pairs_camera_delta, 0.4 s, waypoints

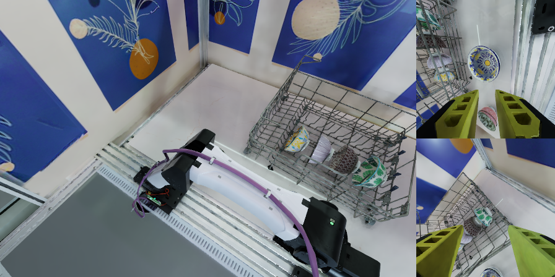R 549 108 432, 51 -3 86, 25 96 -11, 70. L 224 219 506, 31 19 93, -54 84 1, 24. Camera 708, 0 -58 -82

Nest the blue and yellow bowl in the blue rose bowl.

done
